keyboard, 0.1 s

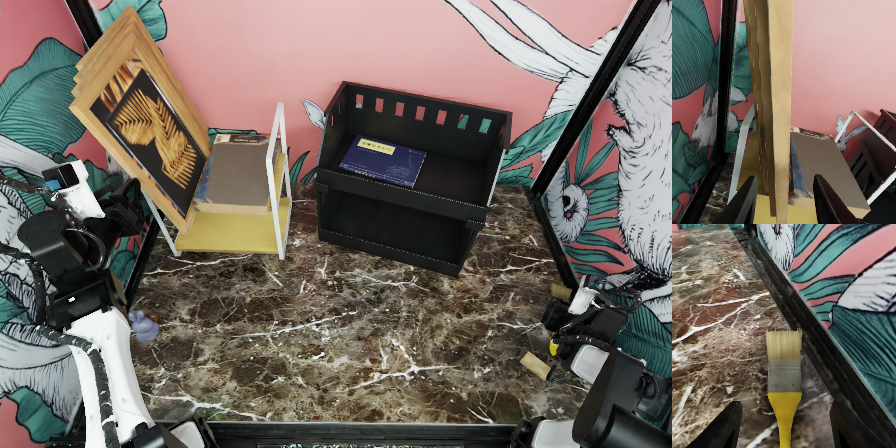R 537 817 418, 36 58 74, 90 1 -44, 62. L -368 488 479, 3 0 100, 96 -26 -3, 41. Camera 880, 0 77 63, 100 0 0

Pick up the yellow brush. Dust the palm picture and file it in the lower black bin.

R> d4 f8 w10 i1 L> a2 r2 w9 i1
